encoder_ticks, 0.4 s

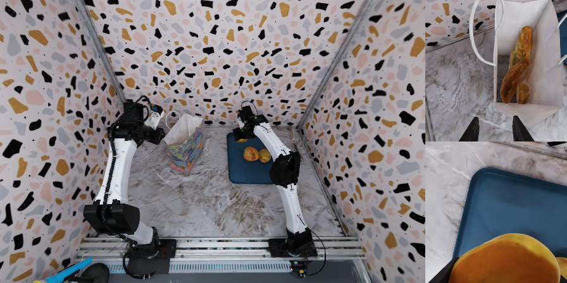R joints 20 140 140 -64 5 6, 543 -126 132, 44 7 -90, 21 -98 3, 73. L joints 2 88 101 -63 15 20, 391 280 318, 64 -23 -73, -38 -93 -4, 34. Camera -133 64 896, 64 -2 -77, -1 -100 2
2274,3644,3641,1319,2105,2121,73,2074,3051,3202,1335,2213,2276,34

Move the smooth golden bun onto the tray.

2345,3582,3539,1269,2245,2440,66,2074,3051,3202,1335,2213,2276,35
